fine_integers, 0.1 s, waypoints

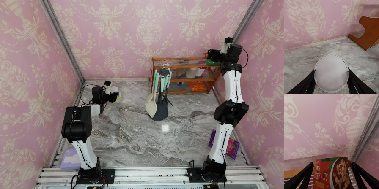R 655 -445 352, 97 -5 -22, -7 -99 -10, 92. L 520 256 113, 85 -36 -37, -38 -92 3, 65. Camera -121 60 857, 63 -1 -77, -1 -100 1
65519,-44540,35198,-24247,1907,-19343,9229,51960,25568,11316,23757,-4501,16009,6472

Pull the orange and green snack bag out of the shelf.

65547,-44171,31500,-24375,1826,-19059,9272,52792,25109,11535,23448,-4569,16605,5460
